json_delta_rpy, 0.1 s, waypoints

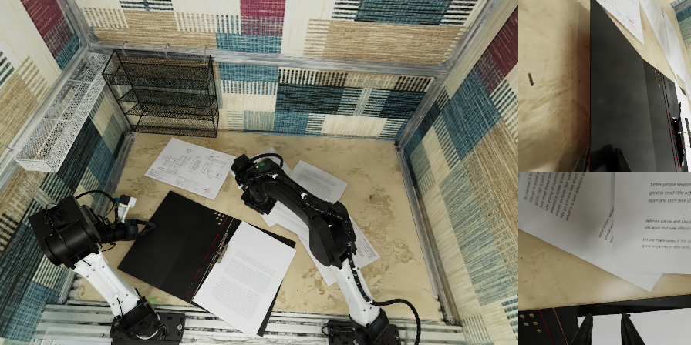R 360 9 75, 11 -1 -99, -48 -87 -4, 22. L 298 374 24, 45 -75 -49, -26 -63 73, 18. Camera -110 11 967, 57 0 -82, 4 -100 3

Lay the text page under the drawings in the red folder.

{"right": {"position": {"x": 32.7, "y": -17.1, "z": 16.1}, "rotation": {"roll": 1.1, "pitch": -1.6, "yaw": 1.4}, "grip": 0.29}, "left": {"position": {"x": 0.4, "y": -0.1, "z": 1.0}, "rotation": {"roll": -0.5, "pitch": 0.1, "yaw": 0.1}, "grip": 0.15}}
